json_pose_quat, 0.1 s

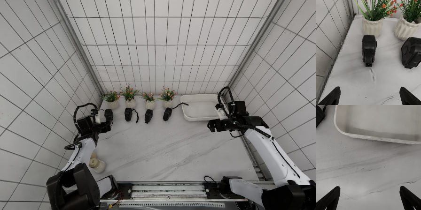R 307 -292 186, 48 8 -87, 17 -99 0, 93. L 353 424 130, 78 11 -62, 14 -99 1, 85. Camera -53 61 796, 65 0 -76, 0 -100 0
{"right": {"position": [0.307, -0.292, 0.186], "rotation": [0.020, -0.964, -0.083, -0.251], "gripper": 0.093}, "left": {"position": [0.353, 0.424, 0.130], "rotation": [0.029, -0.897, -0.066, -0.437], "gripper": 0.085}}

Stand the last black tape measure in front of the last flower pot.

{"left": {"position": [0.353, 0.425, 0.133], "rotation": [0.031, -0.894, -0.065, -0.442]}}
